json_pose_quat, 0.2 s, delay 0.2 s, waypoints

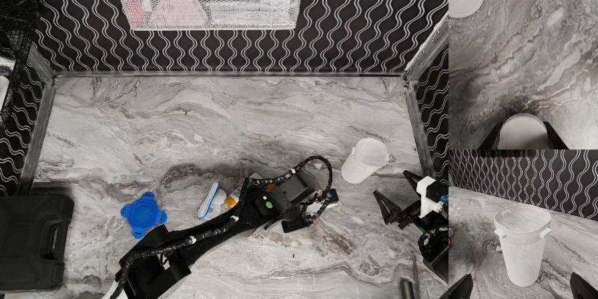R 345 -409 122, 84 53 -15, 53 -85 -1, 92. L 302 -213 29, 13 -57 -81, -98 -21 -2, 39. Camera 79 -23 911, 41 2 -91, 1 -100 -2
{"right": {"position": [0.345, -0.409, 0.122], "rotation": [0.186, -0.729, -0.205, -0.626], "gripper": 0.092}, "left": {"position": [0.302, -0.213, 0.029], "rotation": [0.188, 0.738, -0.601, 0.245], "gripper": 0.039}}

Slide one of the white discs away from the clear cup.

{"right": {"rotation": [0.187, -0.730, -0.204, -0.625], "gripper": 0.093}, "left": {"position": [0.289, -0.206, 0.012], "rotation": [0.185, 0.741, -0.605, 0.224], "gripper": 0.034}}
